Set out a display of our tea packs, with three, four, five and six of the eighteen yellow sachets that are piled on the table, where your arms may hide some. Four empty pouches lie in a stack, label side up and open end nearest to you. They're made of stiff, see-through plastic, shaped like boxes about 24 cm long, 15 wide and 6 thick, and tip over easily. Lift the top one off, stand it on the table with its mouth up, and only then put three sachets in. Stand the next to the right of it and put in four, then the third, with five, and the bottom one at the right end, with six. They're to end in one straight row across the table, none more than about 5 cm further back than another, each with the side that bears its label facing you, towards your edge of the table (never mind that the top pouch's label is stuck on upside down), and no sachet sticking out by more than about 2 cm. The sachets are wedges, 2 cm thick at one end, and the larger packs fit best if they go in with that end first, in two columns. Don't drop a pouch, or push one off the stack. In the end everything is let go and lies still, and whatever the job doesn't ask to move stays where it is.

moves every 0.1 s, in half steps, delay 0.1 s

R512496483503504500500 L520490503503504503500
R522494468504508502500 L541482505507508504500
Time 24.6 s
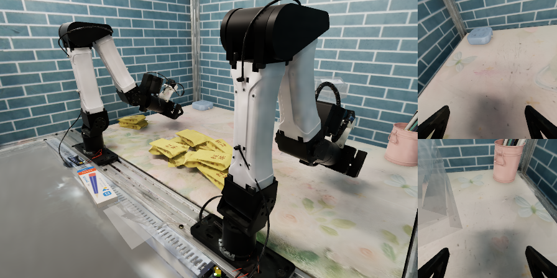C523 R591574402568543559565502424093 L462574515540539583585518451093

R522492468504506502500 L565468505510512507500
R515492478504504499500 L585456502515516508500
R505492490 L579454499517514509500
R502490493 L574456491515512510500
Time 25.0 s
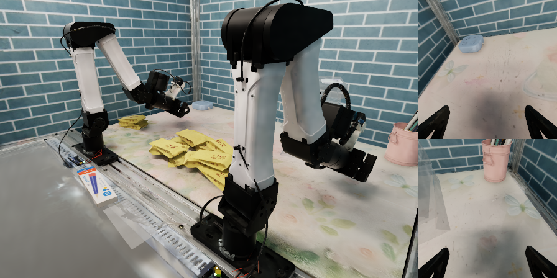C523 R595574397571543556561503421093 L474570515546536581580523444093

R503488492504500499500 L568458482515512510500
R506486492 L571454477517512512500
R503486494 L553464483514508509500
R503490494 L552464479514508509500
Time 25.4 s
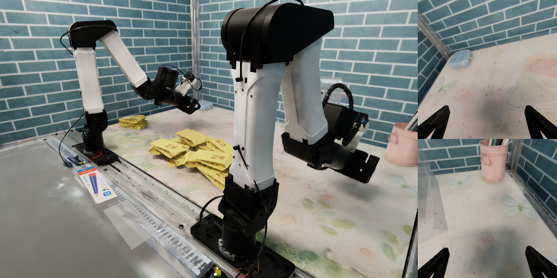C523 R596574395571543556560504420093 L484564511551533579575528440093

R504490493503500497500 L552462473514508509500
R503490492 L565454464517510509500
R503490492 L553460472514508506500
R503490492504500499500 L550462472514506506500
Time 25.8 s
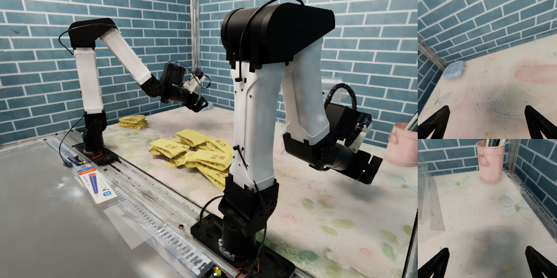C523 R597574394572543555559504420093 L493559505556530577569535436093

R503488492 L549462467515506508500
R503486492 L561454459515508508500
R503488494 L550458466514506506500
R503490494503500497500 L549460470514506506500
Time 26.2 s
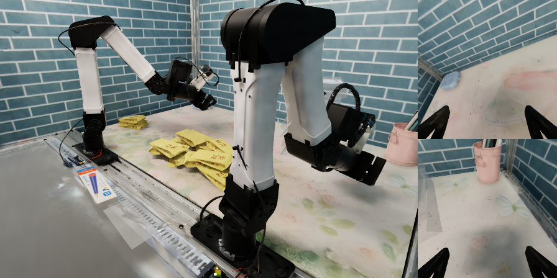C523 R598573392572542555559505419093 L501554499560527575564540434093

R502492493 L549462467515506508500
R503492492 L562458458517508509500
R503492492 L550462466514506506500
R503490492503500497500 L550460466514506506492
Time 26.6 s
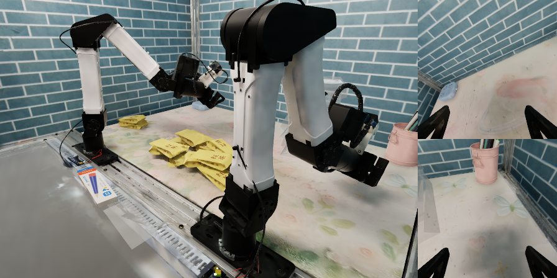C523 R599573391573542554558505419093 L510549492564524573559546433093

R505490490 L549462465515506508492
R506488489503502497500 L561456454515508508500
R503488492 L549462462514506506500
R503488492 L546462462514506506494
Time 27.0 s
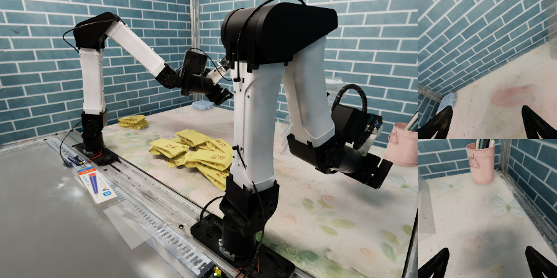C523 R600573389574542553556506418093 L518544485568521571553552433086

R505488490504500496500 L548462460515506508494
R506488486 L559456452515508508500
R503488492 L549460459513508505500
R504486493504500496500 L545462457513506505495
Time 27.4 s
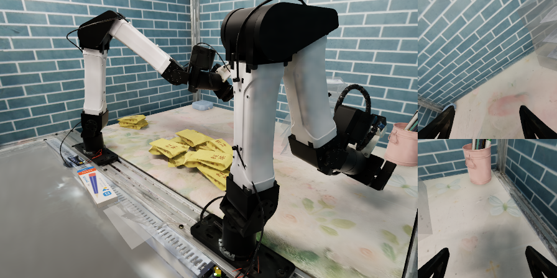C523 R601573387574542553555506417093 L527538478571519568548557434080

R504484493 L544462456514506506494
R507484490504500496500 L554456446517508506500
R506484492 L544462453513508505500
R504482493504500496500 L541462456513508505494
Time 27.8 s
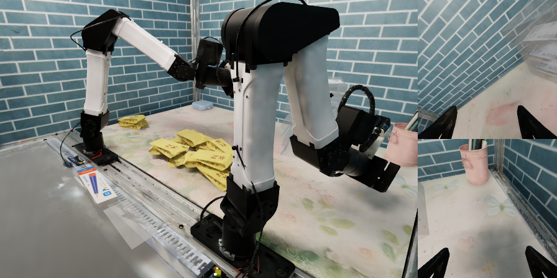C523 R602573385575541552554507416093 L535532469575516564542563435075

R504482493504500496500 L541460453513508505494
R507482490504500496500 L550452442515510505500
R506486492 L540462449514508503500
R506486492504500496500 L538462450514508503495
